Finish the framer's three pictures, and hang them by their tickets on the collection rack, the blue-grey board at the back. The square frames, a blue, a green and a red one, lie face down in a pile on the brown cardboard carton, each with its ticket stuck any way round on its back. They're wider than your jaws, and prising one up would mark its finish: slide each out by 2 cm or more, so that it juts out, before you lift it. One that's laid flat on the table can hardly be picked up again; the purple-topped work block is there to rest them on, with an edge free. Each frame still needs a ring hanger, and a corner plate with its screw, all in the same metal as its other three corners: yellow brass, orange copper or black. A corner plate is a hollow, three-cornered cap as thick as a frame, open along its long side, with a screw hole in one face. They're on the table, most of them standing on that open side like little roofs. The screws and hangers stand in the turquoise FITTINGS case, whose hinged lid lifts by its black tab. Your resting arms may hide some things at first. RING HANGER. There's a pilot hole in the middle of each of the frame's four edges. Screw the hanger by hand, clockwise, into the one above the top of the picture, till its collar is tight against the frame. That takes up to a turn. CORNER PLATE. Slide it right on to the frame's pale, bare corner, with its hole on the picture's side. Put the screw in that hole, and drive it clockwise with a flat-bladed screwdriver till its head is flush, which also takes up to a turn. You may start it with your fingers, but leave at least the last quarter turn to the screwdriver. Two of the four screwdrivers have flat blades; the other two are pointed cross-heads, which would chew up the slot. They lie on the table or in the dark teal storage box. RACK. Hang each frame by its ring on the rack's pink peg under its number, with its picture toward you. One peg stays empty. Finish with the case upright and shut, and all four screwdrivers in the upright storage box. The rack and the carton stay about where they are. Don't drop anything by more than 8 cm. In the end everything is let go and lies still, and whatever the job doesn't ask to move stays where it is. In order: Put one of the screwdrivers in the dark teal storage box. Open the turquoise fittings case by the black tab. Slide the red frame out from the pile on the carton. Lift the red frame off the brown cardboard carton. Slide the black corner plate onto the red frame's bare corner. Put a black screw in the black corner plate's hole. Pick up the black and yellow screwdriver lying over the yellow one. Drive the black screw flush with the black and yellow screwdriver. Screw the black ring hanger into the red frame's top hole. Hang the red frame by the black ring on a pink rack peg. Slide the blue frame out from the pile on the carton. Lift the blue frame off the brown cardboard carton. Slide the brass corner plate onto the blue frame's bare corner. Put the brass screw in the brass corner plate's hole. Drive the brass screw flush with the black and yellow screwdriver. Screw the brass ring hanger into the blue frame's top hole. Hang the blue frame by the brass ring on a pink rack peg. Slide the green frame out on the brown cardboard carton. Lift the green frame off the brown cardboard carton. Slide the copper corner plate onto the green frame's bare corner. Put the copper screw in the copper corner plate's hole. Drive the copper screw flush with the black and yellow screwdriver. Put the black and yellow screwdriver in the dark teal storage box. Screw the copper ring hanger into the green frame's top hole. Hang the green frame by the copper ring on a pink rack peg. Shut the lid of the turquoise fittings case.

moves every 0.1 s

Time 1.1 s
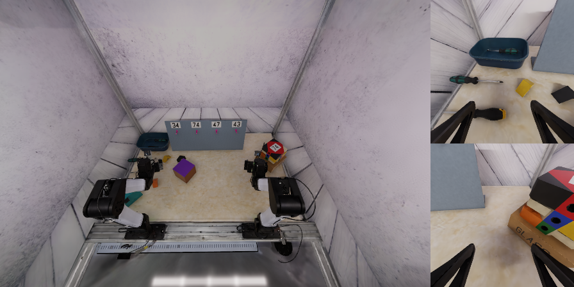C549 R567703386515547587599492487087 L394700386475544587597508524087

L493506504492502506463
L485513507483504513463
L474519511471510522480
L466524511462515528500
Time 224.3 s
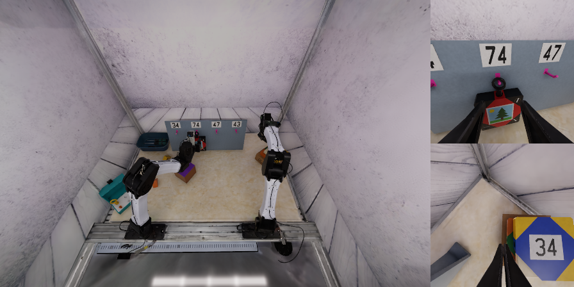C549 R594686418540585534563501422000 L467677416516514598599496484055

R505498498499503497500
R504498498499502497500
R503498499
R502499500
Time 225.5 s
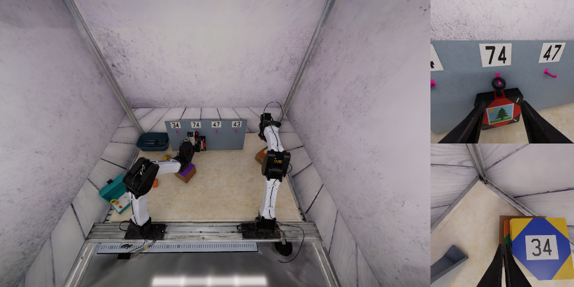C549 R595686417543584532561498421000 L467677416516514598599496484055

R496520501
R497519500
R498508504505499499500
R498502504505499499500
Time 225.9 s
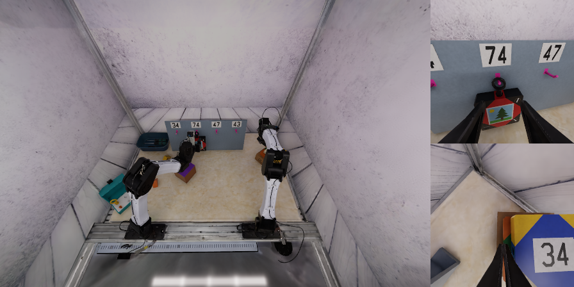C549 R595695416543585529561496421000 L467677416516514598599496484055

R498499503505499499500
R498495502505499500500
R497496500504499500500
R497495499503499500500
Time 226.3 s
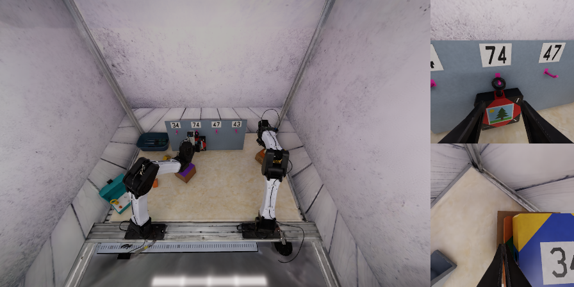C549 R595699416543585529562496421000 L467677416516514598599496484055

R497494499503499500500
R498491499503499500500
R497490499503499500500
R497489499503499500500
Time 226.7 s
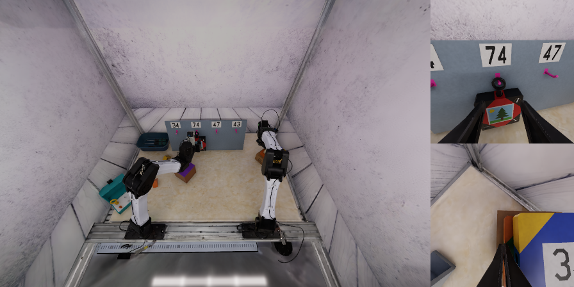C549 R595700416543585529562496421000 L467677416516514598599496484055

R497489499503499500500
R497489499503499500500
R498489499503499500500
R498488499503499500500
R498488500503499500500
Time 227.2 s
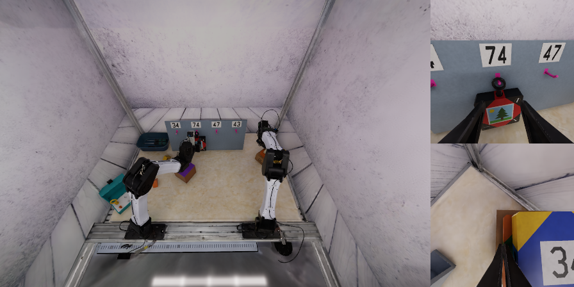C549 R595699416543585530562497421000 L467677416516514598599496484055

R498491501
R498497501
R498502500
R498504500
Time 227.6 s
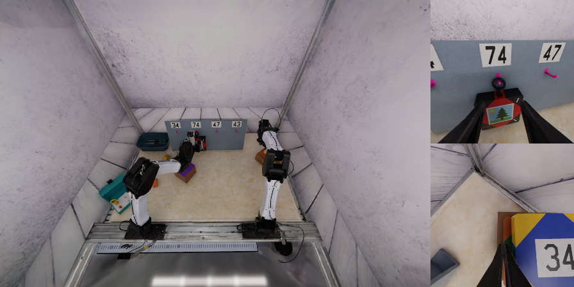C549 R595696416543584532562498421000 L467677416516514598599496484055

R498503500
R498503500
R499503500
R499503500
R500503500
R500502500
R500502500
R500502500
R505501494
R510500489
R514499484500500500500
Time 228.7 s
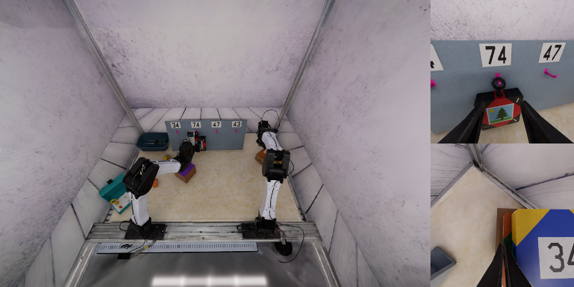C549 R594699414542585530563496423000 L467677416516514598599496484055

R518491483
R522484483504501499500
R524486481503502499500
R518489487503502499500
